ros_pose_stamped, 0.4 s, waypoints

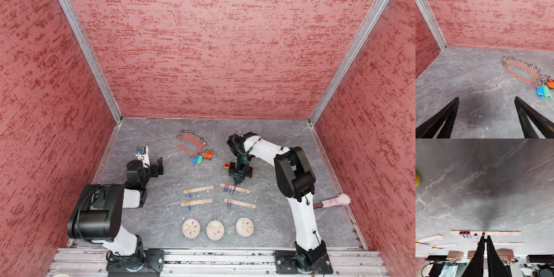R 314 -88 28, -27 11 -96, -27 -96 -3, 4. L 388 308 98, 93 -2 -37, 0 -100 7, 92. Camera -124 56 882, 63 -1 -77, 1 -100 1
right_pose: {position: {x: 0.3141, y: -0.0881, z: 0.0278}, orientation: {x: -0.980, y: 0.134, z: 0.144, w: 0.036}}
right_gripper: {position: 0.0042}
left_pose: {position: {x: 0.3881, y: 0.3081, z: 0.0985}, orientation: {x: 0.828, y: 0.021, z: 0.560, w: 0.029}}
left_gripper: {position: 0.0921}

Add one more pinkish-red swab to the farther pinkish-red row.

right_pose: {position: {x: 0.3048, y: -0.0948, z: 0.0215}, orientation: {x: -0.977, y: 0.139, z: 0.157, w: 0.020}}
right_gripper: {position: 0.0000}
left_pose: {position: {x: 0.3883, y: 0.3081, z: 0.0989}, orientation: {x: 0.827, y: 0.021, z: 0.561, w: 0.029}}
left_gripper: {position: 0.0922}
